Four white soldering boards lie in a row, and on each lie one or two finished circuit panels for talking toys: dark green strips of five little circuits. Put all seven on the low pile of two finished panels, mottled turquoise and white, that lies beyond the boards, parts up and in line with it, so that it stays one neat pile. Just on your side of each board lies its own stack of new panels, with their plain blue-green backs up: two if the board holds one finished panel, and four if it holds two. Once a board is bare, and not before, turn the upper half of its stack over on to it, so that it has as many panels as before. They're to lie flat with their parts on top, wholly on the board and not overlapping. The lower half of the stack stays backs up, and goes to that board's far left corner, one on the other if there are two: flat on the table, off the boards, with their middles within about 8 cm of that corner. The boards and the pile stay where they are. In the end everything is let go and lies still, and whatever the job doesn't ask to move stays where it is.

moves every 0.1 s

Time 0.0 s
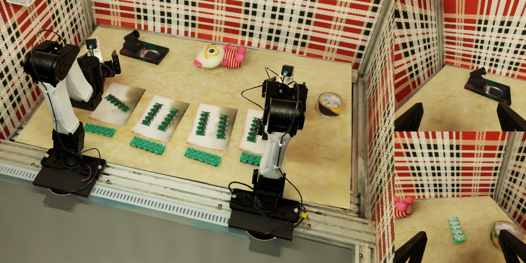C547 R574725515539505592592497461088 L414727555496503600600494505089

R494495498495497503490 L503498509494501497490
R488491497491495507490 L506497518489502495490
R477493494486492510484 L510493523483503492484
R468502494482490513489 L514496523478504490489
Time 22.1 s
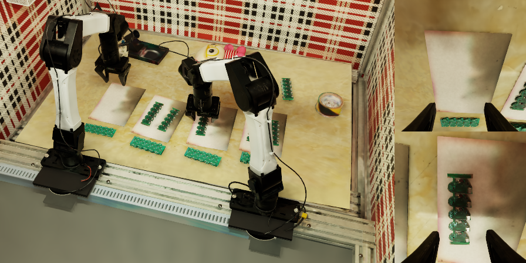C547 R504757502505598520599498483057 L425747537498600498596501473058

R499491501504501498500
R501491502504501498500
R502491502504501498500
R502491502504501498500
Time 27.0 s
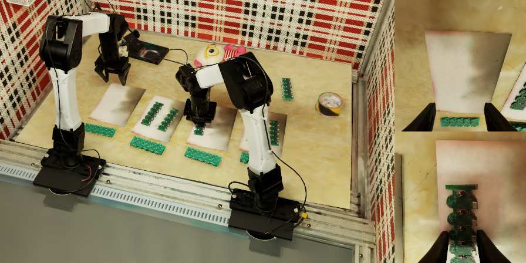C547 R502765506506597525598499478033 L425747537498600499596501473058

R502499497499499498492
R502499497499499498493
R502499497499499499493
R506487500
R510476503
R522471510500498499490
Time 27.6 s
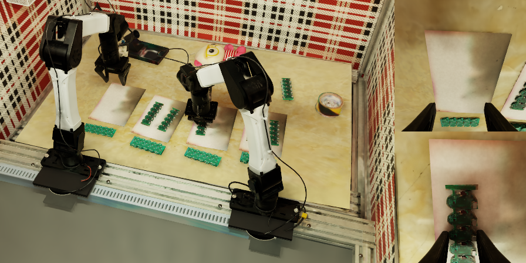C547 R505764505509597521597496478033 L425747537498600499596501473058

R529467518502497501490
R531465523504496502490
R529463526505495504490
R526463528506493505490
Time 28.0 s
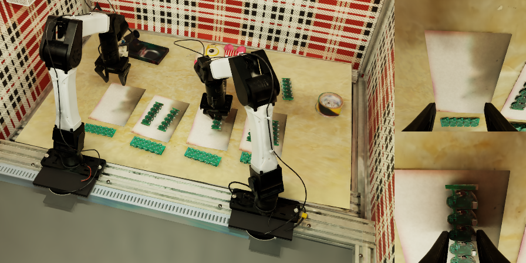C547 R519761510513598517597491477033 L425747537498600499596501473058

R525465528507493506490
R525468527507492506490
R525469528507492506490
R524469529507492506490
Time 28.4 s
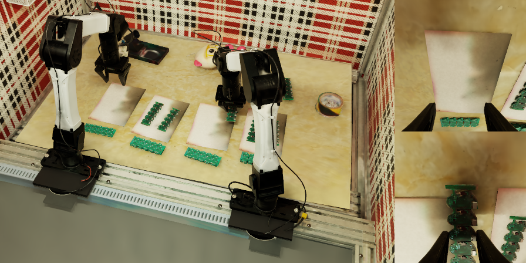C547 R531758516512598518597492478033 L425747537498600499596501473058

R525471530507492506490
R526475529506492506490
R526481527505492505490
R527485527504492505490
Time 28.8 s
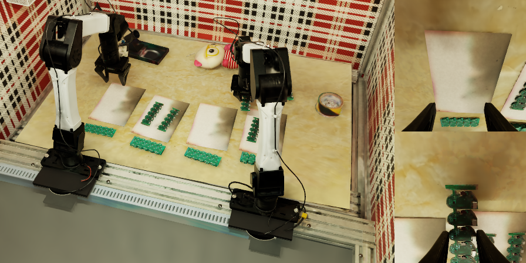C547 R544754524510597520598494480033 L425747537498600499596501473058

R526486527503492504490
R526484528504492504490
R527484528505492504490
R528484527505492505490
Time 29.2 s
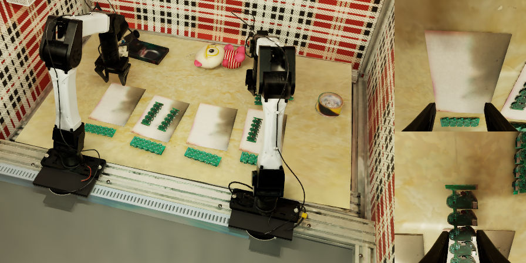C547 R556753530509598519598494483033 L425747537498600499596501473058

R528485527505492505490
R528485528505492504490
R527486528504492504490
R526486527504492504490
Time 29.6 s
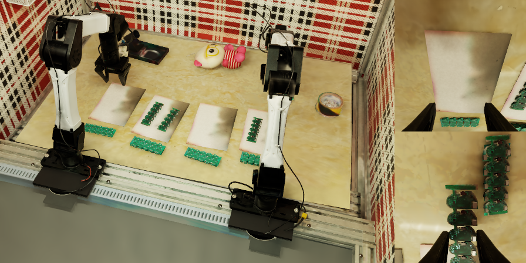C547 R569753538508598520599495485033 L425747537498600499596501473058

R527487527504493504490
R526488524504493504490
R523488522504493504490
R513489516504493504490
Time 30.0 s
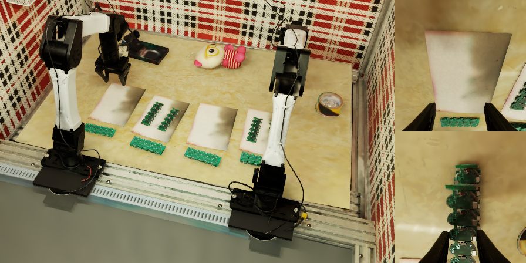C547 R581754544507598520599495488033 L425747537498600499596501473058

R507492514504494504490
R503494513504494504490
R503494515506495504490
R501492513506496504490
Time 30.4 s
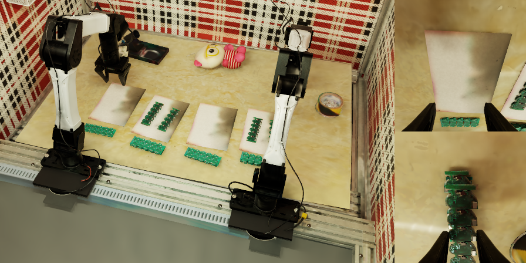C547 R585756545506598518599496490033 L425747537498600499596501473058

R498493511506497504490
R495492512507497504490
R493494512507497503490
R494494512507497503490
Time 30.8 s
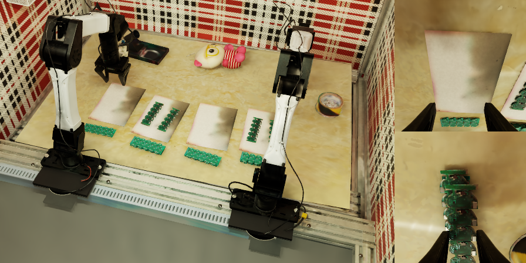C547 R585757545506598518599496490033 L425747537498600499596501473058

R494496512507497503490
R494497512507497503490
R494498512507497503490
R494496512507497503490
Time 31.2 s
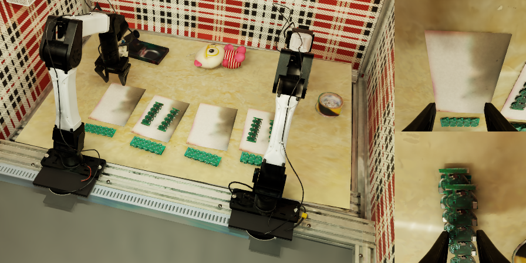C547 R585759545506598518600496491033 L425747537498600499596501473058

R494492513507497503490
R494490513507498503490
R494491512507498503490
R494491512507498503490
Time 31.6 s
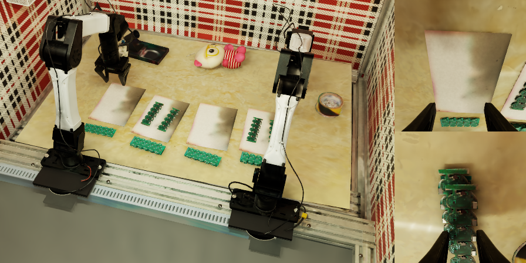C547 R585760545505598518600496491033 L425747537498600499596501473058

R494490512507498503490
R494491510506498503490
R495492507504498502490
R497492504503499501490
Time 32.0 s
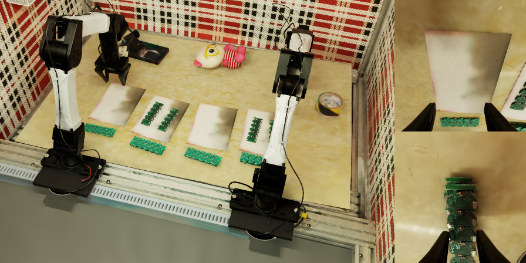C547 R584759548503598522600499492033 L425747537498600499596501473058

R498493502
R499493502
R500494501
R501494500
R501494500
R500494500
R500494500
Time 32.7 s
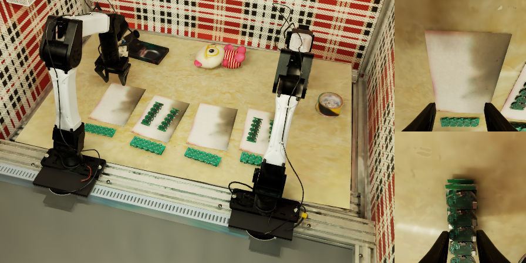C547 R584759548502597523600500492033 L425747537498600499596501473058

R500494500
R501496500
hold
hold
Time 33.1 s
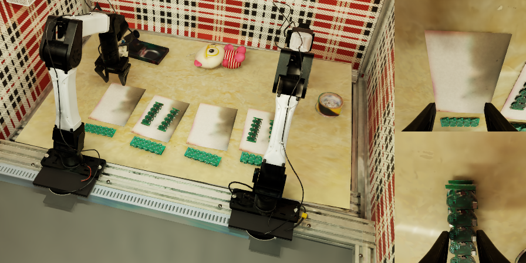C547 R584758548502597524600499492033 L425747537498600499596501473058

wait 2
R500508499
R500515499
R501516499
R501513501
R502506504
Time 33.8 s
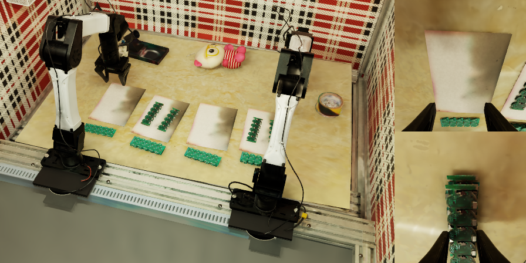C547 R584761547502597522600500492033 L425747537498600499596501473058

R502505504
R502503503501501500526
R501503502501501500526
R501503502500500500518
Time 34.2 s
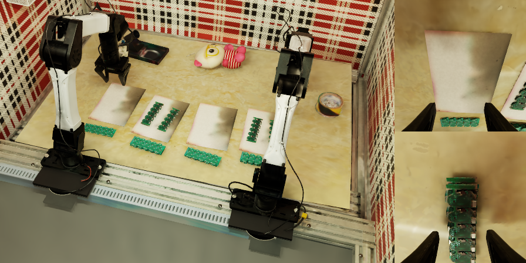C547 R584761548502597523600500492057 L425747537498600499596501473058

R501504502
R501502502
R500501502
R500490502
R501479502
R491474498500501500500
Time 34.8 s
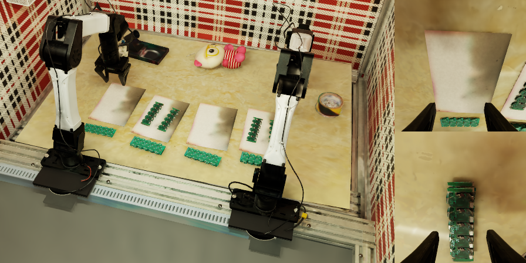C547 R584757549503597526600499492058 L425747537498600499596501473058

R480477492499502500500
R468486483498503501500
R457487483499504500500
R454487486501504500500
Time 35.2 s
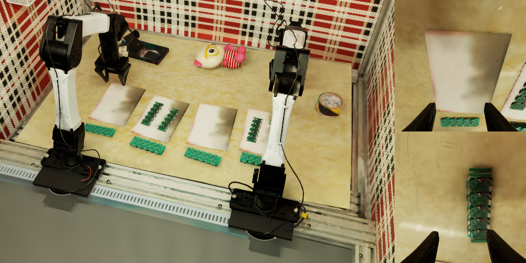C547 R574753544502597523600500492058 L425747537498600499596501473058

R456489491503506499500
R459492492503507499500
R461495491503507499500
R462496491503507498500
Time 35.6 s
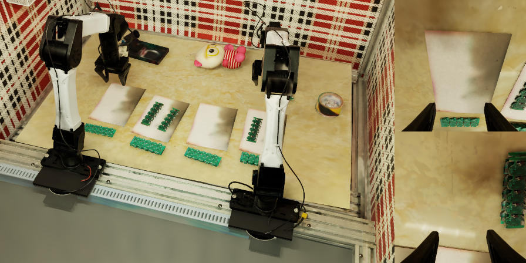C547 R559752540503597524599500489058 L425747537498600499596501473058

R461495491503507498500
R461494492503508498500
R461495492504508499500
R461496490503508499500
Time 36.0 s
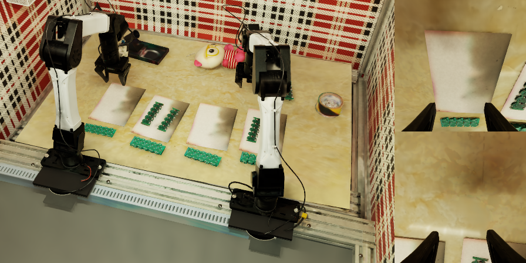C547 R545751537504597525599499486058 L425747537498600499596501473058

R462497489503508498500
R462496490503508498500
R462497490503508498500
R462497489503508498500
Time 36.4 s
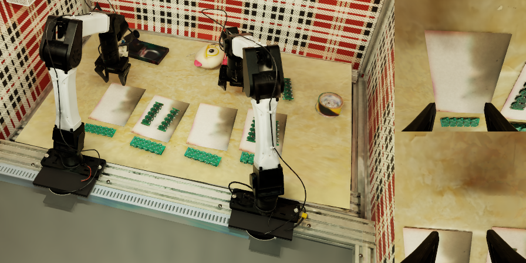C547 R530751533506596526598499482058 L425747537498600499596501473058

R463498489503509498500
R463498488503509498500
R463498488503509498500
R464498488503508498500
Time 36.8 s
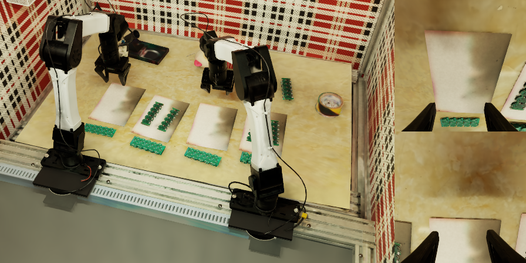C547 R516751530507596528598499479058 L425747537498600499596501473058

R464499488502508498500
R464500488502508498500
R464501488502509497500
R463503489501509497500
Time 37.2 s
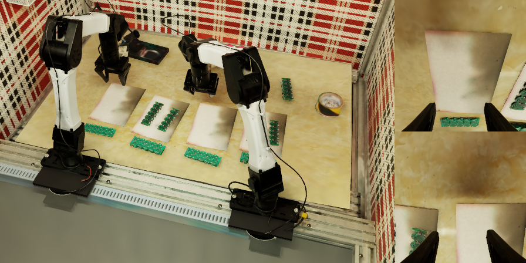C547 R501748526507595532597501475058 L425747537498600499596501473058

R464507489500509496500
R465512488499509496500
R467514486498509495500
R467513486499508495500
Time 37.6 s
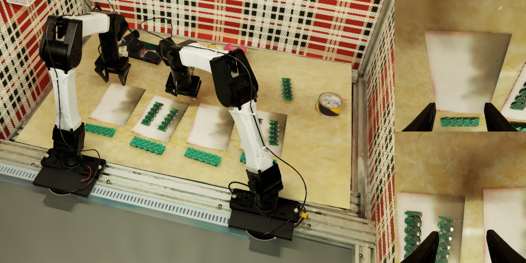C547 R487748522508594533596502471058 L425747537498600499596501473058

R467512486499508494500
R467512486499508494500
R467513486499508494500
R471514486499508493500
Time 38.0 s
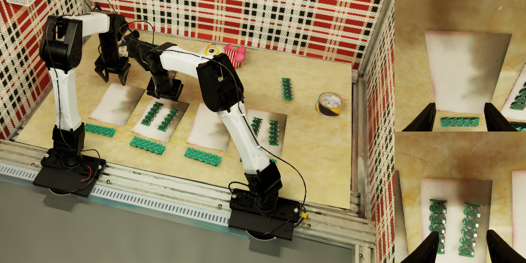C547 R472749519509594534594503467058 L425747537498600499596501473058

R476515486499508493500
R483515488499507493500
R489514490499506492500
R494514492499506492500
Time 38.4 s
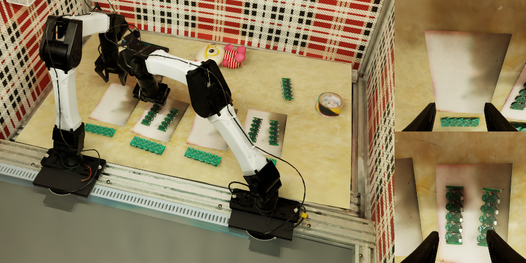C547 R462749516510594534593503464058 L425747537498600499596501473058

R500513495499505492500
R503515494498504492500
R503515495498503493500
R500515495499502493500
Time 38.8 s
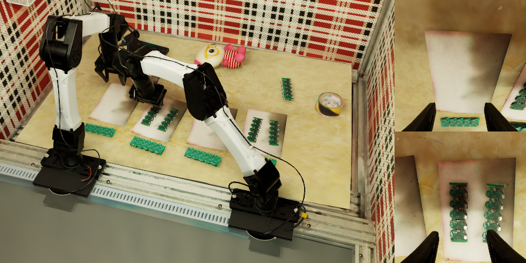C547 R460750515512594533592503461058 L425747537498600499596501473058

R499516494499502493500
R498515494499502493500
R498515495499502493500
R501515496499502493500
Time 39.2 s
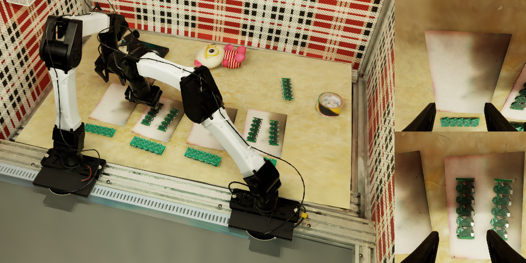C547 R456750515511594534592504460058 L425747537498600499596501473058

R505515496499502492500
R508515496499501492500
R508514497500501493500
R507513498500501493500
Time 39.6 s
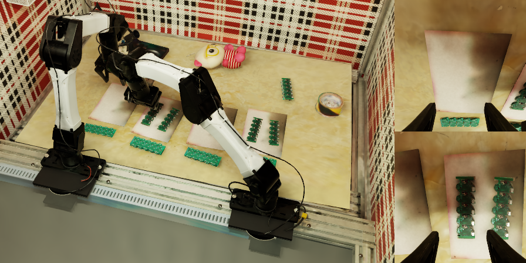C547 R456751514512593533591502460058 L425747537498600499596501473058

R508513497499501493500
R507512498499501494500
R504509499499500496500
R502503500
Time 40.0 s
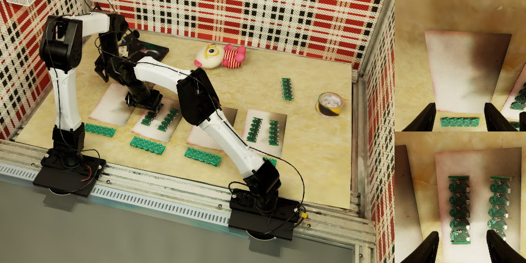C547 R458755513517593532591497459058 L425747537498600499596501473058

hold
R499497501
R499497501
R499498500
R499498500
R499498500
R499498500
R499498500
R499498500
R499498500
R500506506
R501512511500501500500
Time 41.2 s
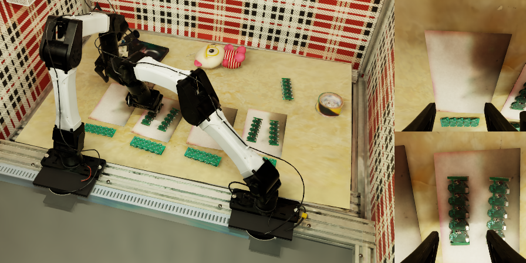C547 R458755514518593533591497459058 L425747537498600499596501473058

R502517514
R502517512
R504521509
R504521507
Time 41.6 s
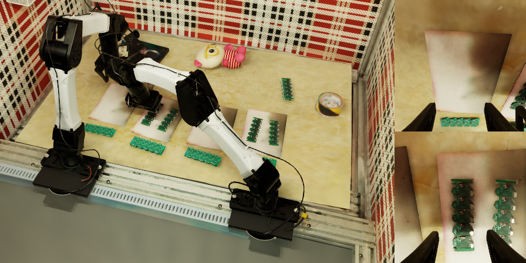C547 R457756516517593533591498459058 L425747537498600499596501473058

R504522506
R505524504
R506522504
R505520504
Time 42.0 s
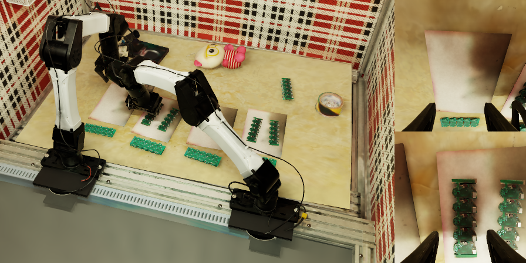C547 R457759516517593534591498459058 L425747537498600499596501473058

R505521504
R506522504
R506519503
R506517503
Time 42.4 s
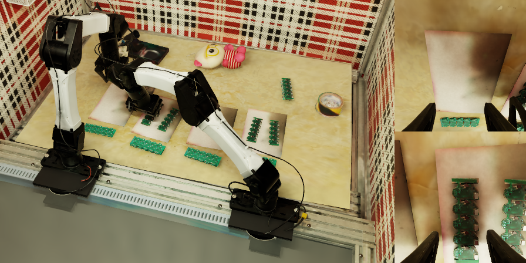C547 R457761516516593534591499459058 L425747537498600499596501473058

R506515503
R506514503
R506514503
R507514503
R506513502
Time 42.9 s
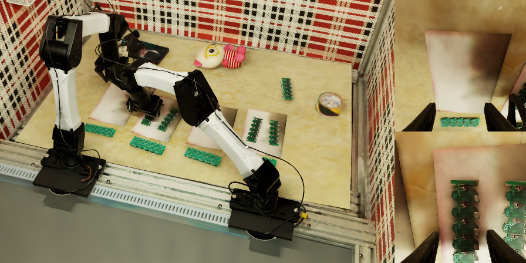C547 R457763517517593533591498459058 L425747537498600499596501473058

R504510501
R501505499
R500502499
R500502499
R500502499
R500502499
R500502499
R500502499
R500502499
R500502499
R500502499
hold
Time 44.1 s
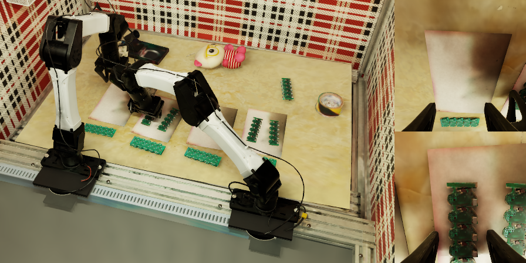C547 R458764517518593533591497459058 L425747537498600499596501473058

R500500499500501500489
R500499499500501500489
R501499499500501500487
R503498498499501499493
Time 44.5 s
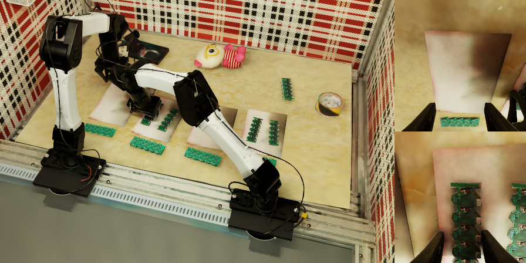C547 R457765518516593534591499459043 L425747537498600499596501473058

R503498498499501499491
R504498497499501498494
R504498497499501498492
R504498497499501498495
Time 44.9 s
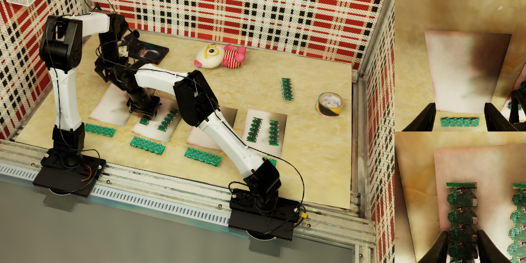C547 R457765518516593534591499459034 L425747537498600499596501473058

R504498497499501498491
R504498498499501498492
R503498498499500499492
R502499499
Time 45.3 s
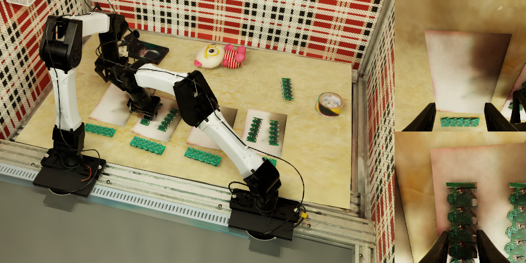C547 R457765517517593533591498459033 L425747537498600499596501473058

R508488501
R514477503500499500490
R528473506500498500490
R540469510500497500490
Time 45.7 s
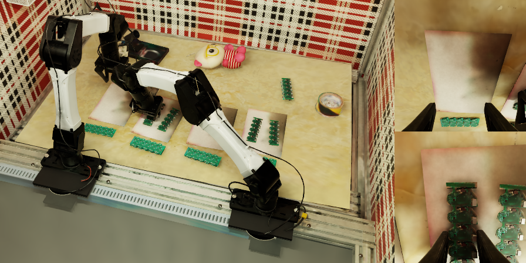C547 R463764516521593530591493459033 L425747537498600499596501473058

R545465515502496502490
R524466519505496506490
R515466521508494509490
R513467522509493510490
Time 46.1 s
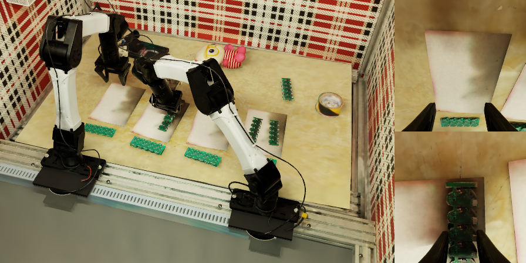C547 R479762518525593526591486460033 L425747537498600499596501473058

R520468520508492510490
R510467521509494511490
R513466527510495511490
R515468526510494510490
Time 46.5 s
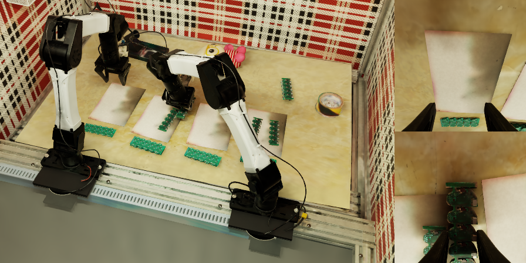C547 R489760520524594525592486463033 L425747537498600499596501473058

R522470524509493510490
R512471521509493509490
R515469525511493510490
R516470526511493509490
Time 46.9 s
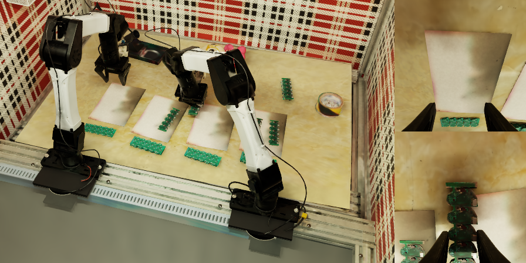C547 R500759522522594524593487465033 L425747537498600499596501473058

R524471524510492509490
R514470524511493509490
R516470525511493509490
R517471526512492508490
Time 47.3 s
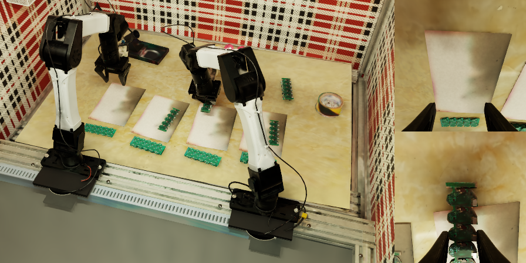C547 R510758525520595524594488468033 L425747537498600499596501473058

R524472526511492508490
R515472524511493508490
R518471526512493507490
R519471526512492507490
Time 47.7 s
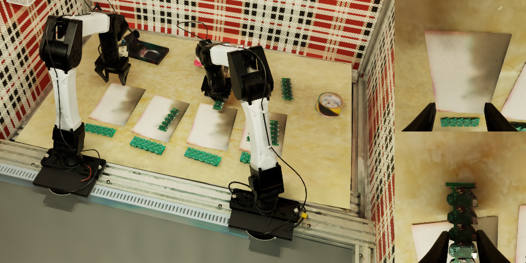C547 R521757527518596523595489471033 L425747537498600499596501473058

R525471526512491507490
R517471525513493507490
R521471526513493506490
R521471527513492506490
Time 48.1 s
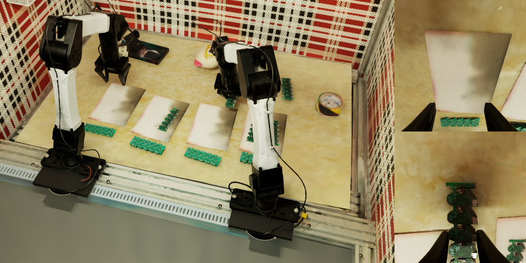C547 R531757529516596523596491473033 L425747537498600499596501473058

R527471529513491506490
R519471527514493505490
R522470528514493505490
R522469529514492504490
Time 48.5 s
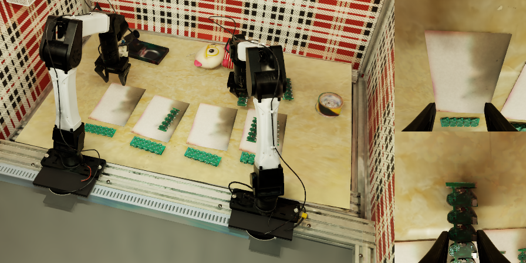C547 R541757531513597522597492476033 L425747537498600499596501473058

R528469531514491504490
R521468530515493504490
R524469532515492504490
R525472532514491503490
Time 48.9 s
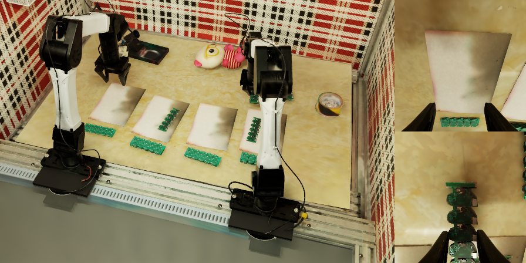C547 R552755533511597523597494479033 L425747537498600499596501473058

R530472535514491503490
R522476531513492502490
R525482528511492502490
R527486526509491502490
